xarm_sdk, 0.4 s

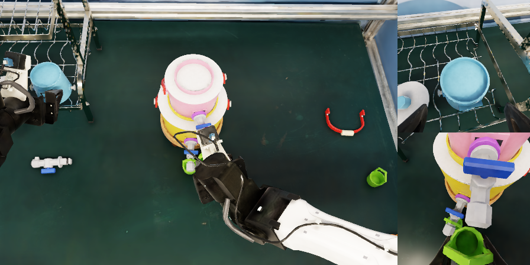R 282 -60 117, 71 26 -66, 37 -93 2, 36. L 452 314 131, 81 -17 -55, -21 -98 -1, 93. Camera -4 4 866, 43 -6 -90, -3 -100 5
right.set_servo_cartesian([281.8, -60.0, 116.9, 177.8, -48.9, 23.4])
right.set_gripper_position(320)
left.set_servo_cartesian([451.6, 313.7, 130.9, -179.4, -56.3, -12.4])
left.set_gripper_position(838)

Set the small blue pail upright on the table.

right.set_servo_cartesian([288.9, -60.0, 121.6, 177.8, -49.8, 22.1])
right.set_gripper_position(184)
left.set_servo_cartesian([451.5, 313.7, 130.8, -179.4, -56.3, -12.4])
left.set_gripper_position(849)
